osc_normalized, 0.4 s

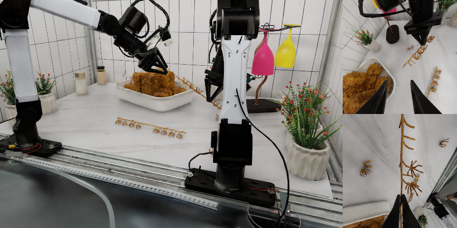R 317 -188 112, -25 23 -94, -95 13 29, 3. L 339 -13 197, 42 -65 -63, -91 -35 -24, 42. Camera -503 -342 385, 87 31 -37, 34 -94 -1

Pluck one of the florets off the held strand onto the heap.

[0.001, 0.002, -0.002, 0.005, -0.003, -0.001, 1.00, -0.035, -0.213, 0.051, -0.025, -0.032, -0.102, 0.11]
